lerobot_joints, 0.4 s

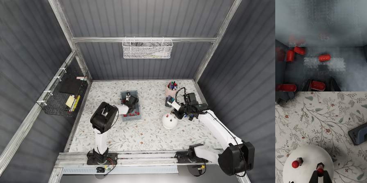R joints 10 67 53 -46 -18 -34, 269 -199 154, 40 40 -83, 75 -66 4, 8. L joints -30 113 60 1 -26 -28, 433 136 17, 69 9 -72, 12 -99 -1, 31. Camera -139 62 887, 64 0 -77, -2 -100 -1
{"right_j1.pos": 9.8, "right_j2.pos": 66.5, "right_j3.pos": 53.2, "right_j4.pos": -46.5, "right_j5.pos": -18.4, "right_j6.pos": -34.0, "right_grip.pos": 8, "left_j1.pos": -30.2, "left_j2.pos": 113.3, "left_j3.pos": 60.3, "left_j4.pos": 0.9, "left_j5.pos": -25.8, "left_j6.pos": -27.9, "left_grip.pos": 32}

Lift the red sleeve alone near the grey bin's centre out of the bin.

{"right_j1.pos": 9.9, "right_j2.pos": 66.7, "right_j3.pos": 52.2, "right_j4.pos": -46.7, "right_j5.pos": -18.4, "right_j6.pos": -34.0, "right_grip.pos": 4, "left_j1.pos": -29.9, "left_j2.pos": 113.3, "left_j3.pos": 60.3, "left_j4.pos": 0.6, "left_j5.pos": -25.6, "left_j6.pos": -28.3, "left_grip.pos": 33}
